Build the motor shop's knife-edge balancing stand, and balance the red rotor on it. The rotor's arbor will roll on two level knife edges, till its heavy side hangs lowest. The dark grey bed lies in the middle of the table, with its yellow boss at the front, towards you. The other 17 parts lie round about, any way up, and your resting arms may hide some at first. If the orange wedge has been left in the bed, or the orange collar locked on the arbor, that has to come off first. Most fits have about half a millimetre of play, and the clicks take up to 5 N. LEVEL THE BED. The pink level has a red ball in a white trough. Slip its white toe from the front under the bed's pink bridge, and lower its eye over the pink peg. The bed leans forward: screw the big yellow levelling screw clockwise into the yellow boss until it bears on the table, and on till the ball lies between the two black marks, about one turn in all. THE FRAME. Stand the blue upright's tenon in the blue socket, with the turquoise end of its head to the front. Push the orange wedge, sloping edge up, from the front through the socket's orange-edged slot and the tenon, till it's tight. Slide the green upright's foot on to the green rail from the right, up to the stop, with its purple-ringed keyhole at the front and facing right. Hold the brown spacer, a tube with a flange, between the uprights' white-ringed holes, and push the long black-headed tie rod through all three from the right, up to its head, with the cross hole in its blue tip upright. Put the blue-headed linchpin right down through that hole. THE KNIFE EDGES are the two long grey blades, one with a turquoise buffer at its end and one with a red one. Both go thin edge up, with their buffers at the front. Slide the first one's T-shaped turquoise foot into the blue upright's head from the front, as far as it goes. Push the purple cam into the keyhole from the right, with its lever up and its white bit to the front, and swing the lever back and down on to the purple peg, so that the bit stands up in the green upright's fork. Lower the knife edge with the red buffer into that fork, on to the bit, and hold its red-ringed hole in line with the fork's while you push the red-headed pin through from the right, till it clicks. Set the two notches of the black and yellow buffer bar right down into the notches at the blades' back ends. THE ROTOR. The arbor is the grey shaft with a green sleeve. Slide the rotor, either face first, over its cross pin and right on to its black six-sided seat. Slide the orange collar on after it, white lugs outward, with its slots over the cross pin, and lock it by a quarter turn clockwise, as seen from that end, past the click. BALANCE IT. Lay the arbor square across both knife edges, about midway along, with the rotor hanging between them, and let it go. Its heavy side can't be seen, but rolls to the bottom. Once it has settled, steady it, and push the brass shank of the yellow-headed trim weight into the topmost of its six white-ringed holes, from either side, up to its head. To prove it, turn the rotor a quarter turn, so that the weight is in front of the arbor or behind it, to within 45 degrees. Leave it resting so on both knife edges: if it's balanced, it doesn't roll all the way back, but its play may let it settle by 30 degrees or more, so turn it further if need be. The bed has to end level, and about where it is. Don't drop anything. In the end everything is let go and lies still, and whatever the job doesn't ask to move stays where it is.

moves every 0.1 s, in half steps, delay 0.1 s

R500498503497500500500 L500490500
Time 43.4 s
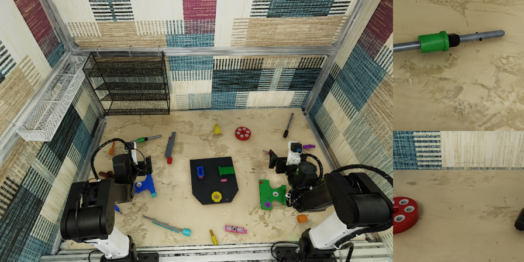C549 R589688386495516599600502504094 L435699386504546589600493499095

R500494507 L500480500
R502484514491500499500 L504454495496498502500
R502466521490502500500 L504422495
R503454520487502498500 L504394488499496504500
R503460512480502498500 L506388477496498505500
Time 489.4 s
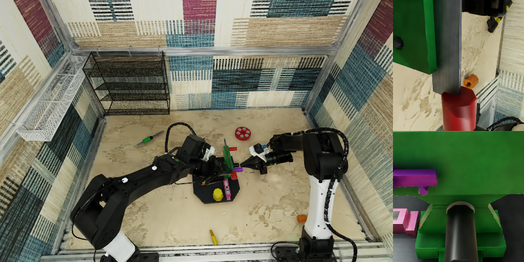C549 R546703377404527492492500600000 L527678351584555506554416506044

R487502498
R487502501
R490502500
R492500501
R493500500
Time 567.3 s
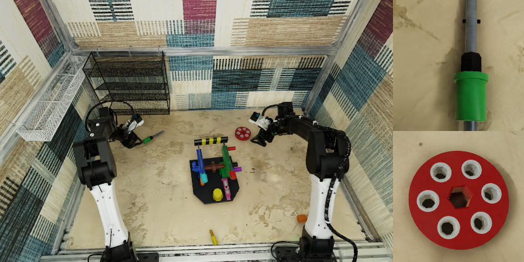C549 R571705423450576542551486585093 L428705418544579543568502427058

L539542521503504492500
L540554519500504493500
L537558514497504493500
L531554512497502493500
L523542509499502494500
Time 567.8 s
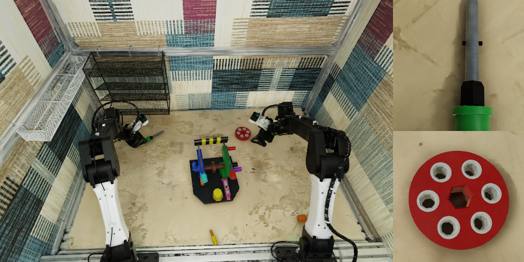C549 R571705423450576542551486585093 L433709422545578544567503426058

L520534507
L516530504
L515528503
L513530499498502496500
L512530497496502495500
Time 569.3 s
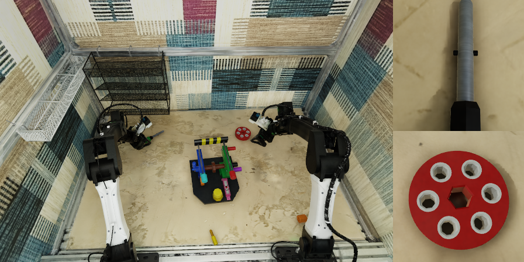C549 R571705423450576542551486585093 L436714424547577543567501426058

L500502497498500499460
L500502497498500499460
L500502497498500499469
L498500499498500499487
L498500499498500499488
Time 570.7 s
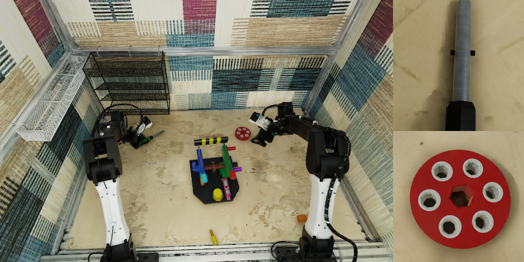C549 R571705423450576542552488584093 L436714423548577543567500425022

R471486523491516526500 L500468500
R465504524491514526500 L499460504
R469520522493508520500 L499458509
R474528523497506515500 L496454512508500503490
R471530526497502510500 L497456515509500504490
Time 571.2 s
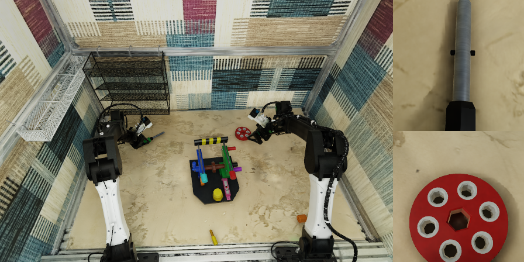C549 R567705425447573543560497580093 L437714421549578539567496426022

R469528532501502508500 L497458515509500504490
R464532536503500507500 L496458516512500504490
R463536535503500507500 L496458519512500504490
R467534533 L496458519512500504490
R472530532 L496458519514500505490
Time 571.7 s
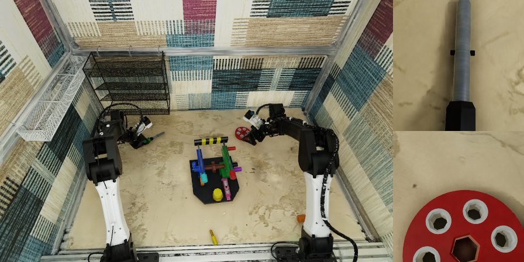C549 R562711428445572542560500580093 L437713421549578538567495426022

R480522528 L496462516512500504490
R486516527 L496468512509500504490
R491512523 L496468512509500504490
R493510520 L496470512509500504490
R494510518 L499478509508500503490
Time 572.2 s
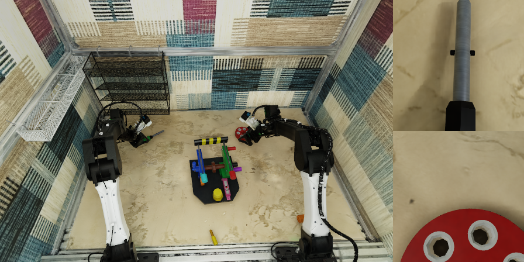C549 R559714430444571542560500580093 L437711422548578540567497425022

R496510516 L498490506
R497510515
R497510515 L500508500
R497510510 L500508500
R498506506 L500508497
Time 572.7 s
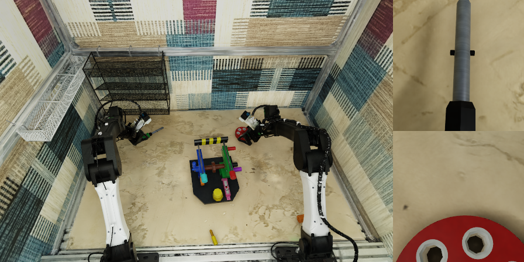C549 R558715431444571543561500579093 L436708423548577543567500425022

R499500504 L500508497
R502498504 L500508497
R502498504 L500508497
L500508497
L500508497
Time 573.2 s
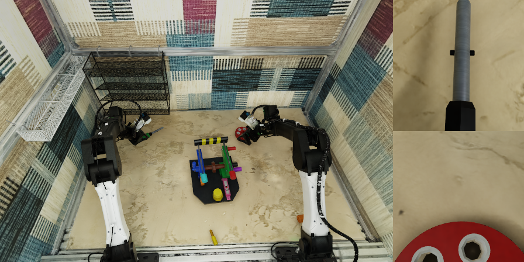C549 R558715432444570544561499579093 L436708423547577543567501426022

L501508498
L501508498
L501508498
L501506498
L501506498
R501500498498498499472 L501506498
R501500498498498499472 L501506498
R500502497498498499485 L501506498
R501500496498500499486 L500506497
R501500496498500499486 L500506497
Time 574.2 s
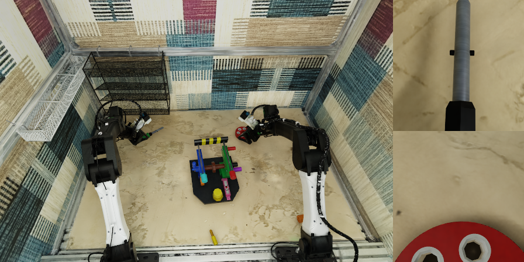C549 R558715433444571543561499579080 L436708423547577543567501425022

R501500496498500499486 L500506497
R501502496 L500506497
L500506497
L500506497
L500506497
L500506497
L500506497
L500506497
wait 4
R500494497 L513490499502500497490
R500490497 L524478498505500494490
R498472496499500502490 L556444491510498483490
R495454496499502504490 L584404486519498474490
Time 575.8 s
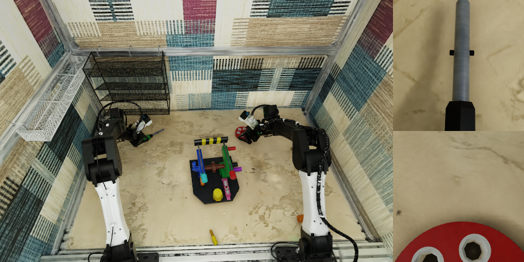C549 R558715432444571543561500579080 L437711422548577542567499425022

R478418496497504515490 L607358481529500464490
R460384498498508526490 L619318485538500458490
R436342500502510541490 L618310477539504452490
R414300507509510556490 L616322463535506449490
R399270504512508568490 L610340444529510447490
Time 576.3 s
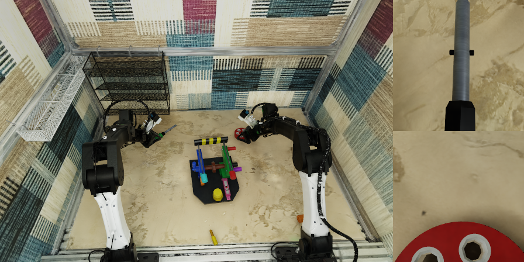C549 R555711429443572539566511575080 L457695413560564548566493425022

R390258495514504577490 L607352430525514449490
R389266479509498580490 L602356416523518450490
R390276465505494582490 L599358406523522450490
R394282448500486582490 L587372400522522456490
R401282436499482580490 L576386397519524460490
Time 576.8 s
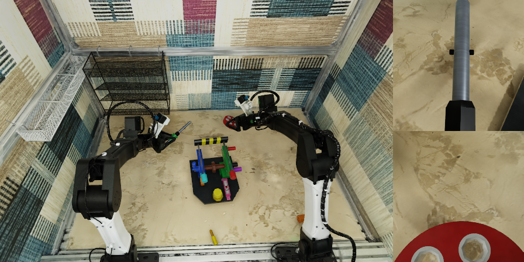C549 R538685425425552541563539567080 L476678396577542547558482421022

R407274423502474576490 L559406407516522467490
R414270414506470573490 L548422416514520473490
R425282399508464567490 L533436437512516479490
R433298388506460563490 L526446450512514484490
R444338386507462552490 L518452468511510488490
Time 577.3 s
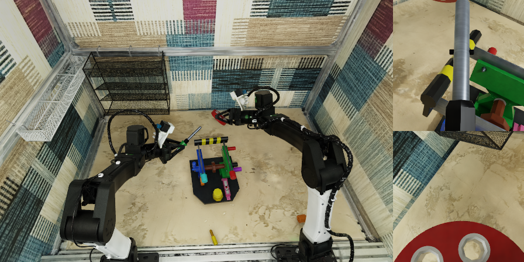C549 R522662411408527529540569560080 L485670380587528540547476415022

R455372388506464544490 L514456478511508491490
R468398408511470533490 L511458485510506493490
R477412429517476527490 L508460489512506494490
R484414454525484520490 L508462489512506494490
R487416463530488519490 L508462489511506495490
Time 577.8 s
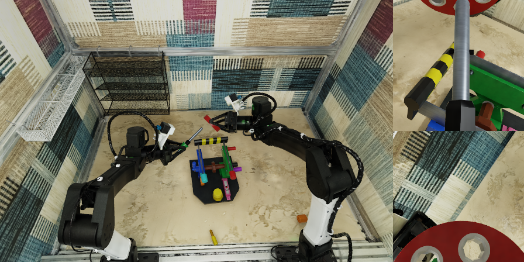C549 R513657396402514515520582554080 L486669378588526539546474415022

R485418467532490518490 L508464489511506495490
R483422466533490516490 L506466492511506495490
R485422469531490515490 L504476495508504496490
R489422475531492515490 L500490500
R495420479531494515490 L499496502
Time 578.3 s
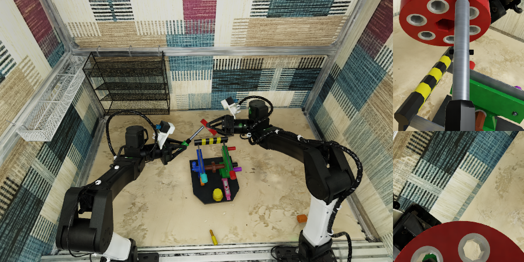C549 R510658393402513512517583553080 L487665376590523538543477412022

R498422482531494515490
R496422482531494515490
R497422483531494515490
R497422483529494514490
R497422483529494514490
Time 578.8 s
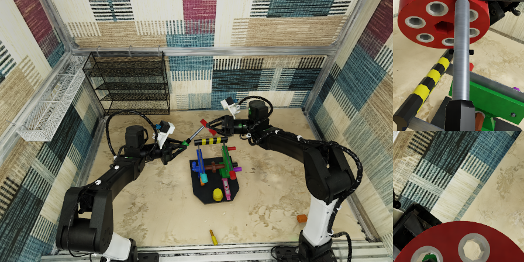C549 R510657393402512512517583554080 L488664376590522537542477412022

R497422483529494514490
R497426483529494514490
R500440490526496512490
R501460496519496508490
R500482500511498505490
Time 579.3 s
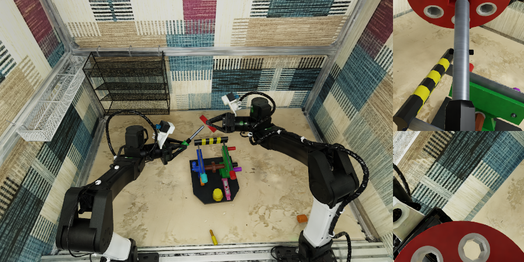C549 R509649390401507511512578562080 L488664376590522538542478412022

R500494503
R501500506
R501504506
R501506506
R501508506
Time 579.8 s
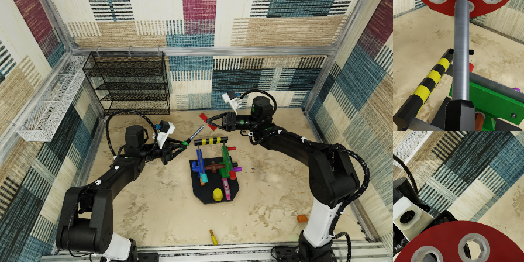C549 R509647390401504510510575565080 L488664376590522538542478412022

R501508506
R501508506
R501508506
R501506506
R501506506
R498508506498504496490
R494508508497504493490
R491510506499506492490
R486508505500506490490
R484504501502504494490
R484502496
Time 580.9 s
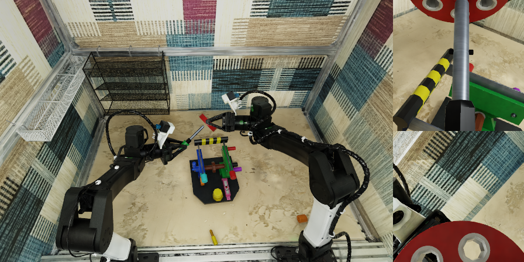C549 R509649391401508512514576563080 L488664376590522538542478412022

R488498496
R491496499
R494496498
R494496498
R494496498
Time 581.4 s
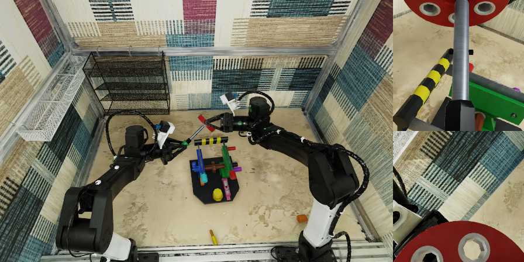C549 R508649391401509513515576563080 L488664376590522538542478412022

R492496497
R494496498
R494496498
R498494499
R500494500
R500494500
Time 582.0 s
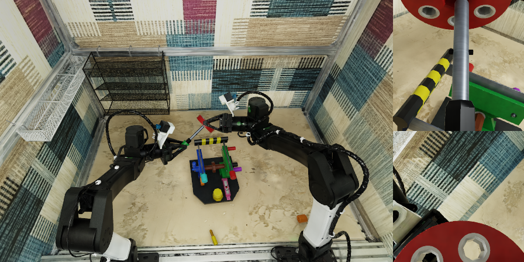C549 R507649390401509513515575564080 L488664376590522538542478412022

R500494500
R500496500
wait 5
R500498497
R499498494
R499498494
R499498494
R499500494
R501498496
R501500496
R502500497
R502498497
R502500497
R502500497
hold
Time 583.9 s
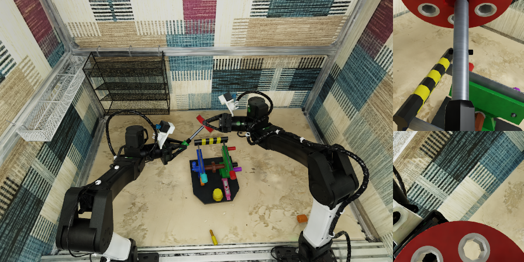C549 R507649390401509513515575564080 L488664376590522538542478412022

R501496498
R501496498
hold
hold
hold
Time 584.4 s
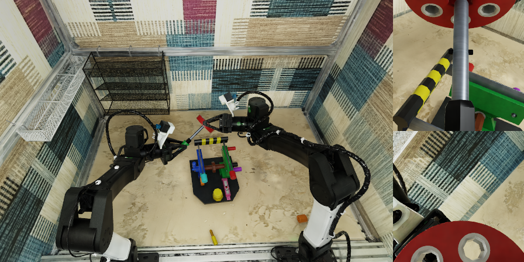C549 R507649389401509513515575564080 L488664376590522538542478412022

hold
R499500502500498500490
R497500500
R496500499
R492502497
R486506495
R481510492
R485512494
R486516495
R485518494
R485518494
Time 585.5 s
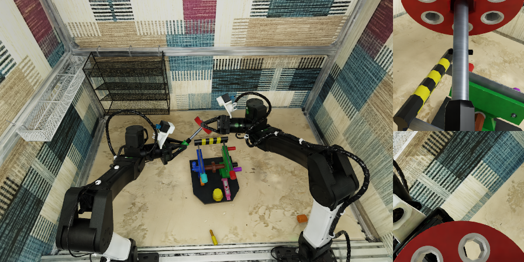C549 R505649388401509512514575565080 L487664376590522538542478412022

R486516495
R487514498
R487514498
R490514497
R491512499
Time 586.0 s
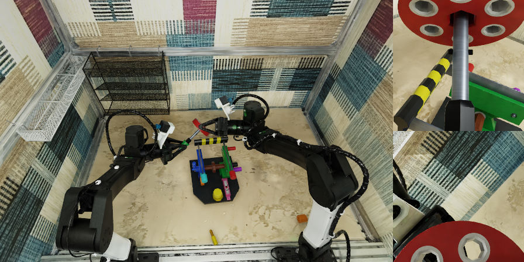C549 R503651387401509512515575565080 L487664376590522538542478412022

R493510500
R494510501
R494510501
R494510501
R496510502
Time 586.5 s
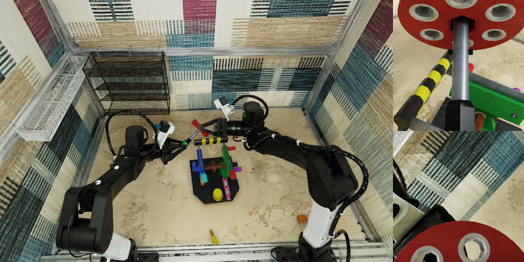C549 R502651386401509512515575565080 L487664376590522538542478412022

R496508502
R496508502
R496508502
R496508502
R497508500
R499506502
R500506503
R502504504
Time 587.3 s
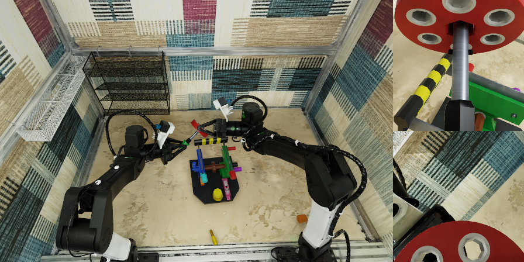C549 R502651386401509512514574565080 L487664376590522538542478412022

R503504502
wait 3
R500500500
R500500497500498500490
R496500495
R493502493498496499490
R493504493
R491504491
R491504491
R491502491
R493504493
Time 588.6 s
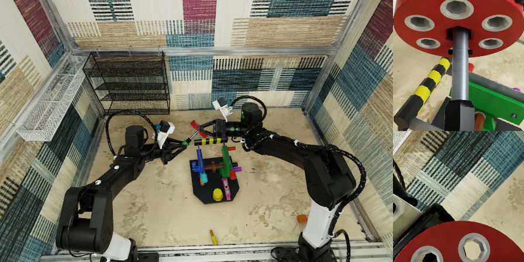C549 R501652386401509511514575565080 L487664376590522538542478412022

R495502494
R496502495
R498502496
hold
hold
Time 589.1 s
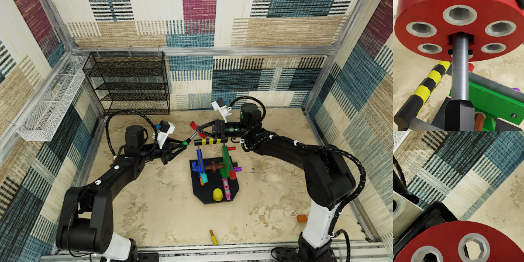C549 R500653385401509510514575564080 L487664376590522538542478412022

hold
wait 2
R496500499
R491500496
R485504494
R483506493
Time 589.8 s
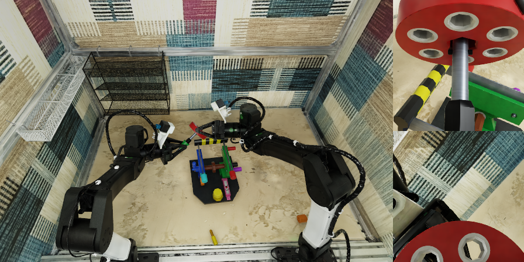C549 R500653384401510509514576564080 L487664376590522538542478412022

R481508492
R479510488
R484508491
R487506493505504504490
R489504495505504504490
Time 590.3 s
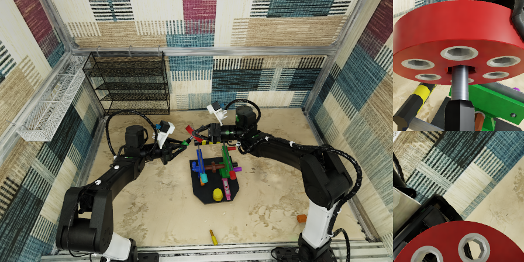C549 R497655383401511508514576563080 L487664376590522538542477412022

R489504495504504505490
R489504495502504504490
R490504493502504504490
R494502495503504502490
R497500498505504504490
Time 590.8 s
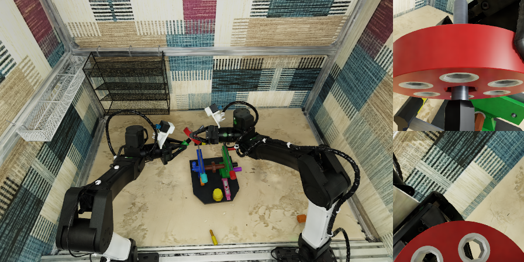C549 R494657381401511508514576564080 L487664376590522538542478412022

R500498500505504504490
R500498500505504504490
hold
R498500499503502502506
R496500499
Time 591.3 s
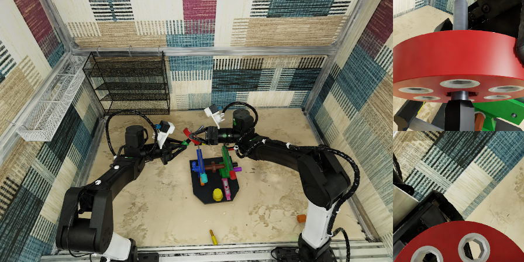C549 R494657381401510509514575564080 L487664376590522538542478412022

R492502497
R489506495
R486508492
R485508489
R482512487
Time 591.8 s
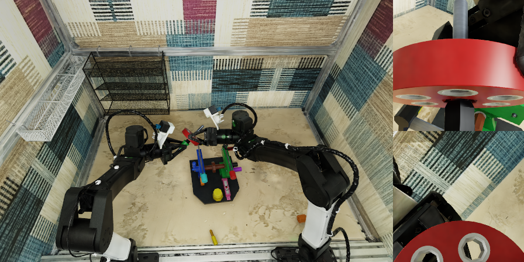C549 R493657381401510510514575565080 L487664377590522538543478412022

R480514483
R480516480
R478516479494496498500 L504500498
R481516479494496498500 L505500496
R482516477494494498500 L506500495
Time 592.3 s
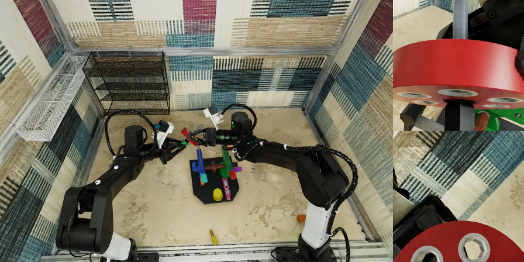C549 R493658382401509513516574566080 L486664377589522539544478413022

R482516477494494498500 L506500495
R482516477494492498500 L506498495
R482516477494492498500 L506498495
R482514477494492498500 L506498495
R484514478496492499500 L506498495
R485512477497492498500 L506496495
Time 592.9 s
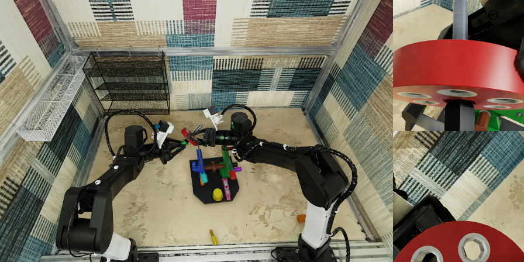C549 R492658382401509514516574565080 L486665377589523540544477413022

R485512477497492498500 L506496495
R485512477497492498500 L506496495
R485512477497492498500 L506496495
R485512477497492498500 L506496495
R485510477497492498500 L506496495
R484510478497492498500 L508496496
R485510477497492498500 L508496496
R485510477497492498500 L508496496
R486510478497492498507 L506496495
R488508482496490499500 L506496495
R492504484496490499500 L508496496
